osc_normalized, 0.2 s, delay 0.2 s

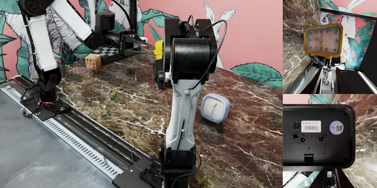R 287 -1 141, 52 77 -36, -14 -34 -93, 16. L 296 88 205, 19 -98 -3, 17 0 99, 30. Camera -406 -567 579, 62 59 -51, 69 -73 0

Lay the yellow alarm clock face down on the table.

[-0.104, -0.076, -0.046, -0.219, -0.004, 0.042, 1.00, -0.021, 0.003, -0.065, 0.063, -0.040, -0.093, 0.69]
